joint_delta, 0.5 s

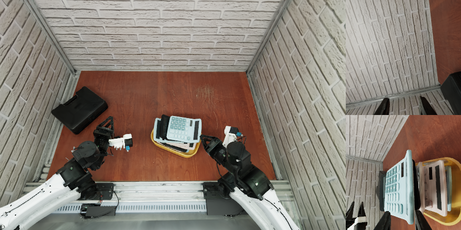R joints 34 10 27 -39 1 69, 171 -194 210, 77 50 -39, -12 -49 -86, 31. L joints -46 27 15 6 -37 98, 241 195 235, 98 -16 -9, -5 21 -98, 34. Camera -122 -48 911, 50 -2 -86, -1 -100 2

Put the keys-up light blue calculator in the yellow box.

R459470521453514510549 L500500501500500500499
